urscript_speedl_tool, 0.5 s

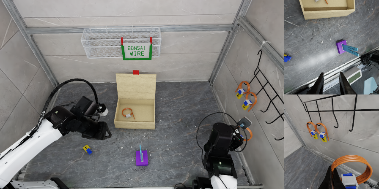R 390 621 343, 78 21 59, 58 12 -80, 5. L -165 661 334, 42 89 17, 90 -38 -22, 29. Camera 885, -1 76 65, 100 1 0

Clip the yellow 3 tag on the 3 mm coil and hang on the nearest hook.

speedl(in_tool([0.008, 0.055, 0.030, -0.49, 0.25, -0.15]), a=5) # right
rq_move(255) # right
speedl(in_tool([0.000, 0.000, -0.001, 0.00, 0.00, 0.00]), a=5) # left
rq_move(175) # left
